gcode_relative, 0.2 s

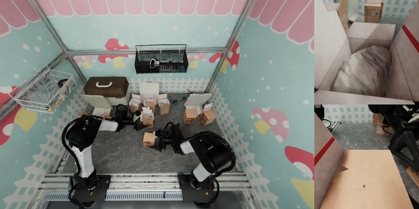R 227 -44 63, 11 94 -32, 99 -11 -1, 84. L 380 16 58, 18 -93 -33, -98 -20 3, 83. Camera -55 -76 795, 63 0 -77, 0 -100 0

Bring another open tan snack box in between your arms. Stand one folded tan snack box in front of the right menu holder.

T1 G91 G1 X-1.8 Y-0.8 Z-1.1 A0.0 B0.5 C0.3 S72.7
T2 G91 G1 X-1.8 Y0.3 Z-1.5 A0.3 B0.3 C0.0 S73.0
